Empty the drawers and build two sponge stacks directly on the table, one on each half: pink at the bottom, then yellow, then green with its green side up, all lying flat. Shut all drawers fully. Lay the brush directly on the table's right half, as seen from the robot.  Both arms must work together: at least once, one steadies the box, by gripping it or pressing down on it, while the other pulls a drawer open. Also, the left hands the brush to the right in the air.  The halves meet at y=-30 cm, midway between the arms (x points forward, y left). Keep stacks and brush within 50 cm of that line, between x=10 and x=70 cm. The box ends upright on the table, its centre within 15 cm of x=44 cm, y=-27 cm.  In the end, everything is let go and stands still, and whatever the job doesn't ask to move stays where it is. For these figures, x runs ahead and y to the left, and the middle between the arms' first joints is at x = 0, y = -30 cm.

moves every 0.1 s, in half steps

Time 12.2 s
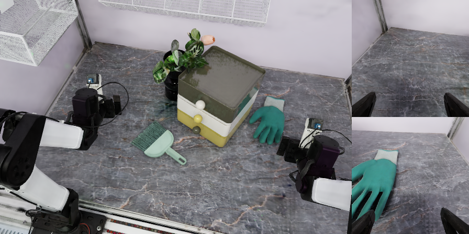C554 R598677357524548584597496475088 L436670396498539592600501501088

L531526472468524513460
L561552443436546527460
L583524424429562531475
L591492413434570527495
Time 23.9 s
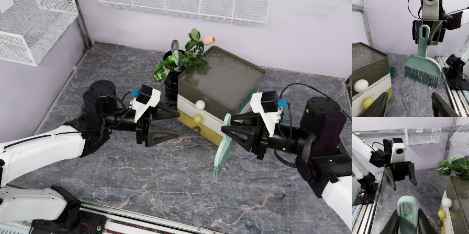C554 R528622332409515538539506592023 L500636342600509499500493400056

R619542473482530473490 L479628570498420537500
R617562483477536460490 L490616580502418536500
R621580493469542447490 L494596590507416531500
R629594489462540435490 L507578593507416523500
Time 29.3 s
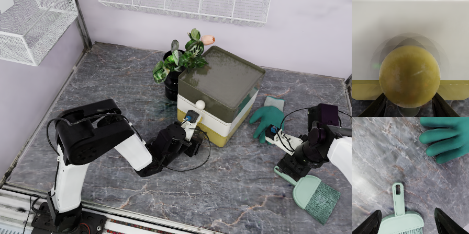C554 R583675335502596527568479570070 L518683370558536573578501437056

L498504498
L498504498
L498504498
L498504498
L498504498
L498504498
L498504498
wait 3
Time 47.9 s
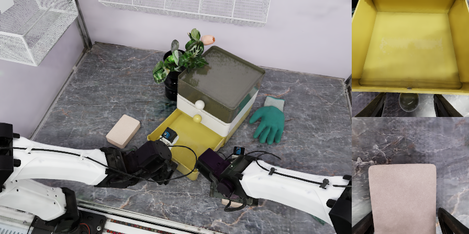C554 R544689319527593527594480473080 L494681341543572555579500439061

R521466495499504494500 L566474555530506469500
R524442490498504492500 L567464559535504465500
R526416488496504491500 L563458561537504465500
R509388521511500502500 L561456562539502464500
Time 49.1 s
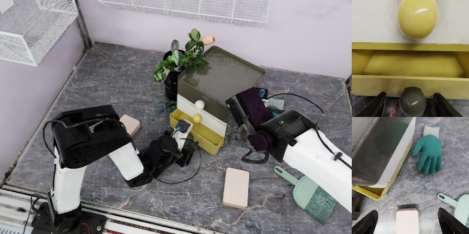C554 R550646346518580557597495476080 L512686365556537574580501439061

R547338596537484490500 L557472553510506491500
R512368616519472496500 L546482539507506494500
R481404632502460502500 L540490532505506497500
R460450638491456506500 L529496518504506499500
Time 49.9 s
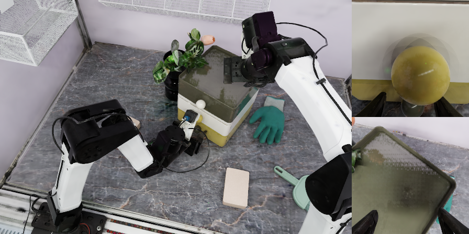C554 R545632384500580560600499502080 L518683372557531576580500440061

R496532526490494502500 L513500505
R503514512 L490508482496504509500
R508492508 L466514459489502517500
R511476504507502503500 L458496452485502522500
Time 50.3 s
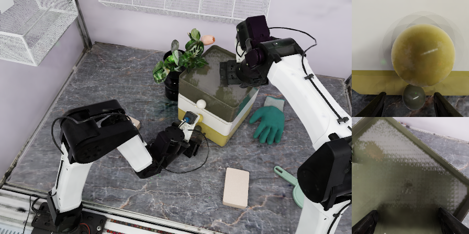C554 R543639387498584554600499506080 L515685370557537574579502439061

R511476504507502503500 L463468453483502522500
R511476504507504503500 L488424474488502511500
R511476504507504503500 L500410484491502504500
R509476504507504503500 L512428497492502502500
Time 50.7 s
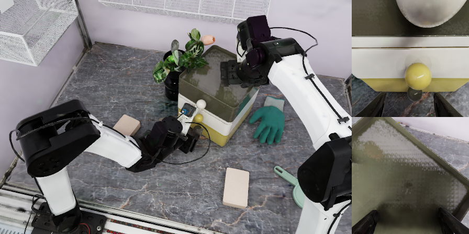C554 R544639387498584554600499505080 L514671368556539573579502438061

R507476503506502501500 L517446504494502499500
R505476503506502501500 L518478508494502501500
R502480502 L519492510494502501500
R502486500 L514496507
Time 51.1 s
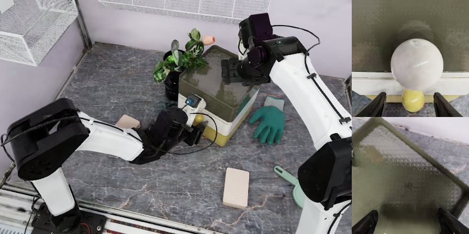C554 R545637387498583556600500505080 L517665370557539573579502438061

R502490498 L509502502
R502490498 L503510495
R502492498 L501510496
R502492498 L503508495
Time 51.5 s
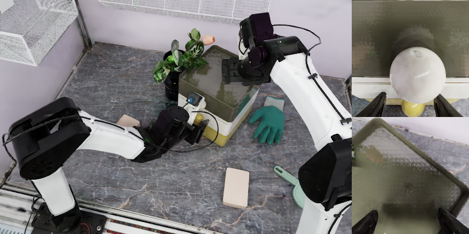C554 R545637387497583556600500505080 L517665371556539573579502438061

R502496500 L503506495
L501504496
hold
hold
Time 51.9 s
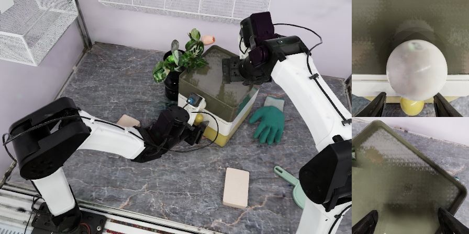C554 R545636387498582557600499504080 L517666370557541572578501438061

hold
hold
hold
L502496500
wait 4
R498514502496500501500 L502498500500500500460
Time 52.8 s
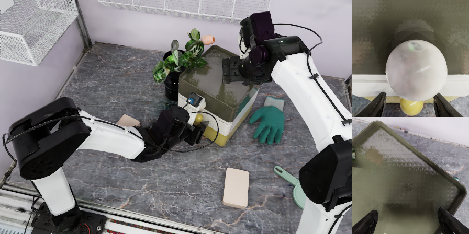C554 R545636387498582557600499504080 L518666370557541572578501438051

R499526504494500499500 L504498499500500500460
R497536507491500498500 L504498499500500500460
R496548509489500498500 L502500502500498500472
R496558511485500497500 L501500504500498500472
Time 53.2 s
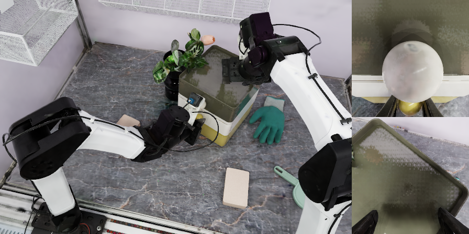C554 R545637388498583556600499504080 L518666370557541571578500437029

R496564511485500497500 L501500504500498500472
R496552509487500499500 L482508484497498505490
R498544502489500498500 L462520461494498510490
R498544502489500498500 L437530441484496518490
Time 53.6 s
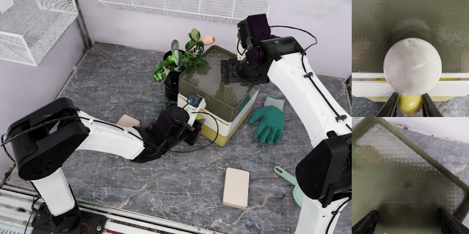C554 R545639388499583555600499504080 L517666369557542571578500437029

R498544502489500498500 L419542422476496528490
R498544502489500498500 L413540415470496531490
R498544502489500498500 L410538414469496534490
R498544502489500498500 L408536412469496534490
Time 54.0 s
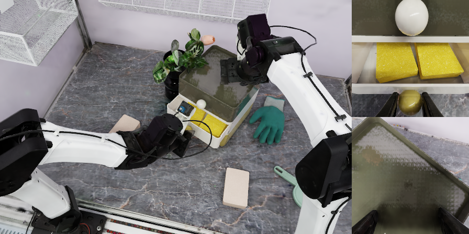C554 R544639389498583556600499504080 L509666359553552567578500438029

R500542498487498497500 L406536413469496534490
R501542494487498497500 L409530416470496531490
R502542491487498497500 L411524418472496529490
R502542489485498497500 L431512432478498521490
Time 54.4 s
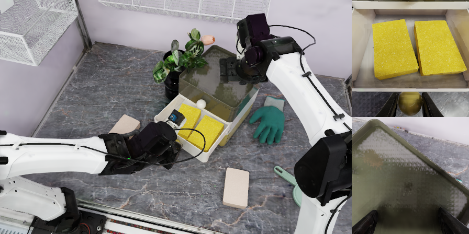C554 R544639390498582556600500504080 L498666346546567558578501438029

R502542489485498497500 L448500444485500514490
R504542489485498497500 L466500467492500508490
R503542487485498497500 L477500481495500505490
R503542487485498497500 L486498491
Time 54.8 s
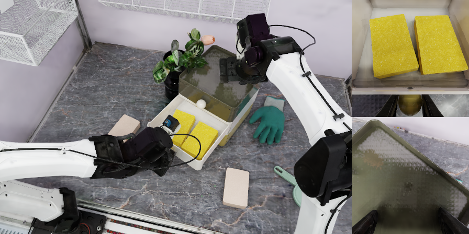C554 R544639390498582557600500504080 L494667341544571555578500437029

R503542487485498497500 L488498494
R503542487485498497500 L488498494
R503542487485498497500 L489498496
R503542487485498497500 L491498496
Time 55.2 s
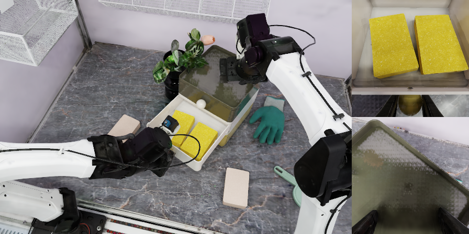C554 R544639391498582557600500504080 L494667340543572554578500437029

R503542487485498497500 L494498499
R503542487485498497500
R503542487485500495500
R503542485485500495500
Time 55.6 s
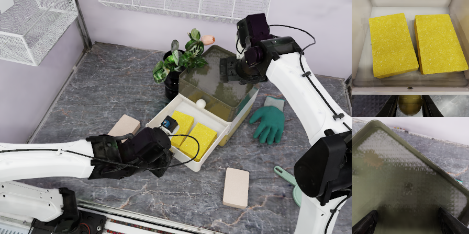C554 R544639391498582557600500504080 L493666340543573554578500437029

R503542485485498497500
R502518491493500497500 L500498502502498500540
R500492498502500500500 L500498502502498500540
R507454486511504504500 L474480485495498513540
R512414473518508506500 L452464468487500525512
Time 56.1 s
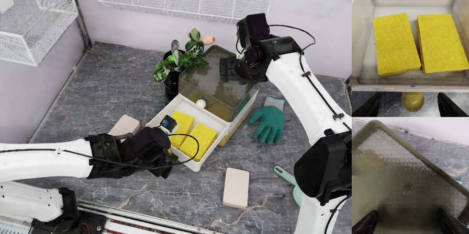C554 R544639391498582557600500504080 L492666340541573554578502438071

R526404424520516506500 L476422487486496518507
R536392379521526503500 L505400511483490508500
R544406344519532504500 L531440553478478511500
R542428332517536502500 L539494581469470517500
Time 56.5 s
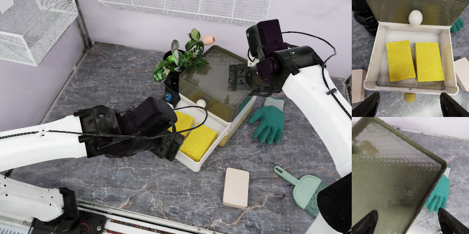C554 R549631373504581559600500493080 L495645344538575554583499444078

R528478336507534505500 L539542592468470520500
R515516341499534506500 L539554588471474515500
R493540354494530508500 L531548563481484504500
R480550361492528510500 L527544547487490499500
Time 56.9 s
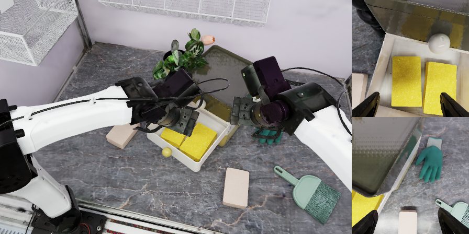C554 R548638348511584553598499482080 L501650359524583550590501456078

R478554368492526508500 L516556527491498498500
R483556371493524506500 L515562521495500495500
R491542391497518503500 L507574515494500499500
R498530410500512502500 L497588507491502504500
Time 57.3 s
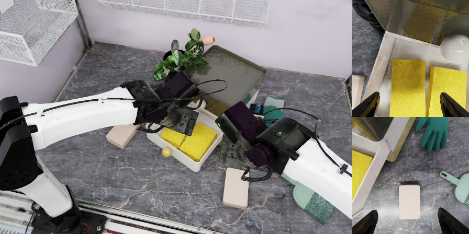C554 R543651328514589543597496477080 L501656361523584549591499459078

R505504450507510503500 L499568504491502504500
R509488475511508504500 L503550503493504504500
R511478495513508503500 L507532505494504501500
R512476497511504504500 L509528502494504501500
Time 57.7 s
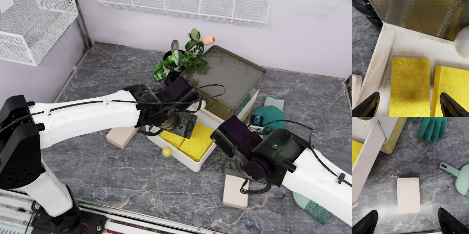C554 R543654323515590542596496474080 L500660362522585548591500459078

R510476498511502504500 L506530501494504501500
R509478496511502504500 L506530501494504501500
R508482498509502502500 L504526501
R506490499 L500518500
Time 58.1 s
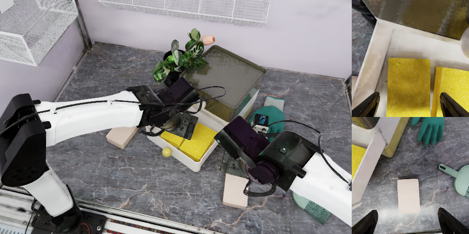C554 R544651323514588546596499473080 L501663362522586547591499458078

L500510498
hold
hold
hold
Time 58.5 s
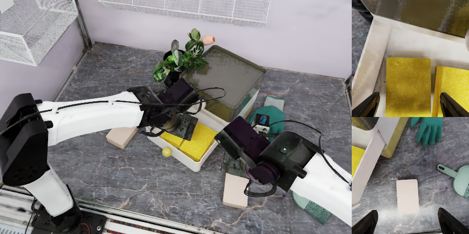C554 R544651323515588546596498473080 L501664362523586546590499457078

hold
L496500501
L495502503500502502500
L495506503
L497510503498502502500
L498514500497500505500
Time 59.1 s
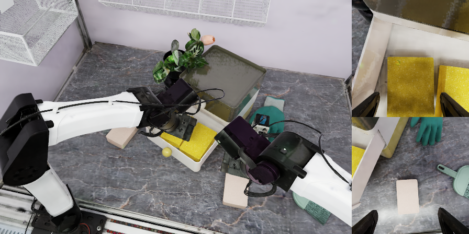C554 R544651323515588546596498473080 L500665362522586545590500457078

L500516502
L500520502497500505500
L500520500497500505500
L500516500
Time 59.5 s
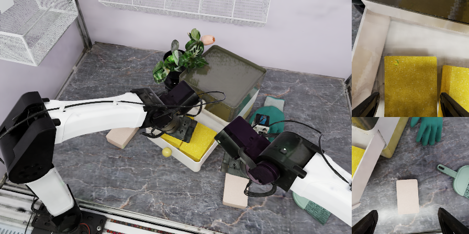C554 R544651323515588546596498473080 L500668362520588544590501456078

L500514500497500505500
L500510500
L500504500
hold
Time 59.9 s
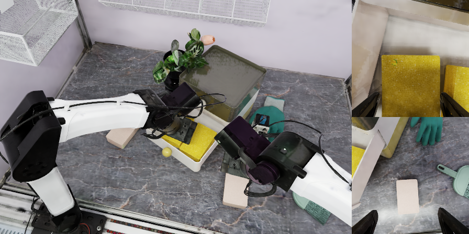C554 R544651323515588546596498473080 L500670362519588543590502456078

hold
hold
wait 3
L500498500500500500472
L500500500500500500472
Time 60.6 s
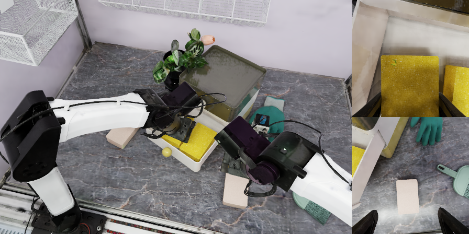C554 R544651323515588546596498473080 L500669362518588543590502456061

L500502500500500500485
L500502500500500500495
L488478491495500505495
L476452483492500512495
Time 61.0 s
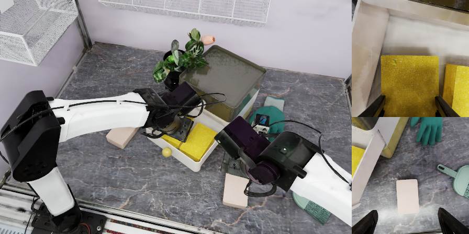C554 R544651323515588546596498473080 L500668362517589542590503456056

L475422481492500510505
L473404482494500508500
L462402486500504500500
L451400491505508493500
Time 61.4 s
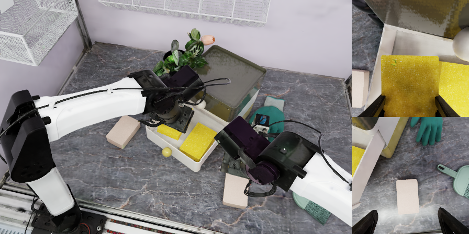C554 R544651323515588546596498473080 L499657361515590541590505456056

R478484521498518498500 L403430489507512494500
R456466543493534497500 L368458489505518497500
R425462577496546499500 L347492513502520502500
R416470589500552498500 L351510538500524502500
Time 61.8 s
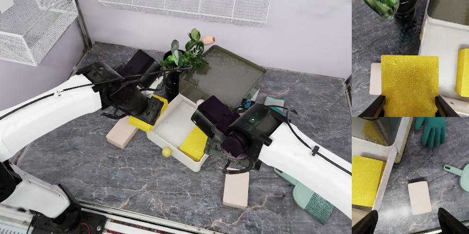C554 R533646333520589540592497461080 L476648364519589543589504454056

R414492590503550495500 L372520577511518495500
R413510588505548493500 L387526596522514489500
R427528574507540494500 L431570567522512487500
R441534563509532496500 L470604540520512489500
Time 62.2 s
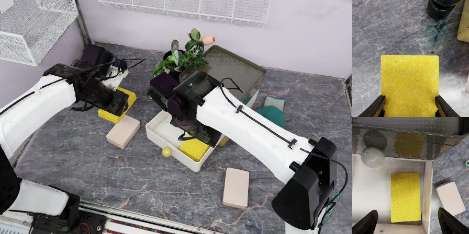C554 R516648348526589538583499445080 L454656375517588544591504458056

R470538540507522496500 L503620503511514493500
R486536530507516496500 L511610495505512493500
R506542517505512495500 L515570511510508491500
R512546516505508495500 L515548519512504491500
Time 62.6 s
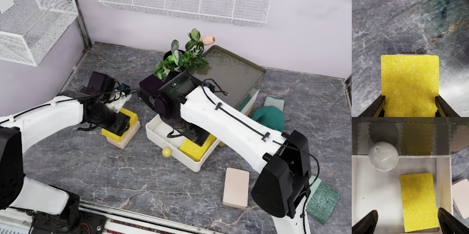C554 R511655353529588537578500438080 L453678371519590539588503452056

R524554507500506492500 L511538514511502493500
R533556501497506488500 L507540505505502495500
R528534504500506492500 L504530501
R520512508503504495500 L504516501
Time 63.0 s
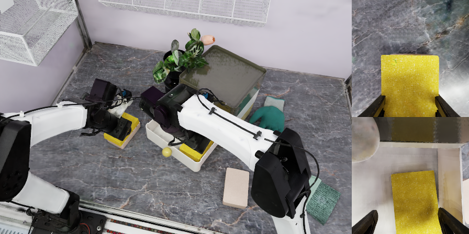C554 R513663351533588534578495438080 L453684371519590539588502452056

R515500511505504497500 L505502505505502495500
R516498509503504497500 L505500503505500495500
R520498508503504495500 L504502501
R520498506503504495500 L504502499
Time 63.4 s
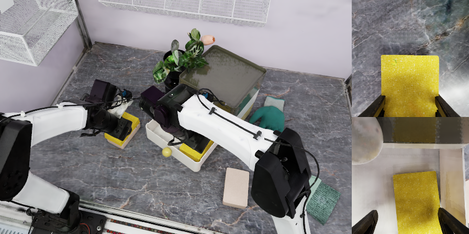C554 R512663352532588535578496438080 L453684372520589540587502452056

R518498506503504495500
R513498503 L502496500
R507496503 L502496500
R504496499 L500496500
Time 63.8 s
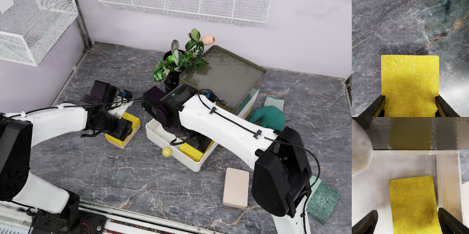C554 R515664352535587535577495436080 L453685372521589541587502451056

R500494500 L500496500
R500494500
R500494500
R500494500
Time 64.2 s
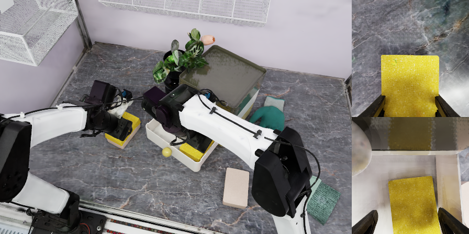C554 R515663352535587535577495436080 L454684372522588541587502451056

R500496500
hold
hold
hold
hold
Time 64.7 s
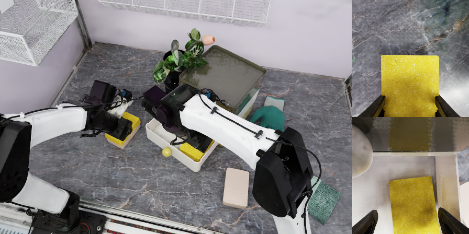C554 R515663352535587535577495436080 L454684372522588542587501452056

R503500497500498500500 L500500498500500502525
R507500496500494500500 L500500498500500502525
R505502497 L500500498500500502515
R502502500498496498500
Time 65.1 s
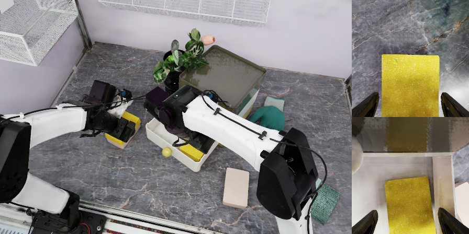C554 R516663352534587536577496436080 L454684372522588542588501452080

R497510503 L495490489493502504500
R497518503495496495500 L491478478487500505500
R497528503492496494500 L490450474485502506500
R498536502492498492500 L493424479489502505500
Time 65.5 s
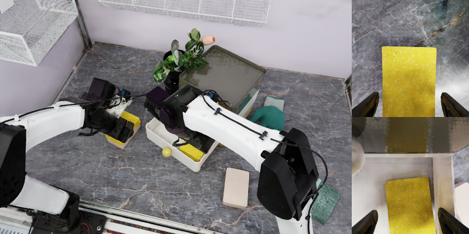C554 R516663352534587536577496437080 L453680370520590538588501452080

R496542501490496492500 L498390490492500502500
R492548502490496490500 L501370496494500499500
R492546500490496490500 L506364509502500498500
R492542500490496492500 L509370514509502494500
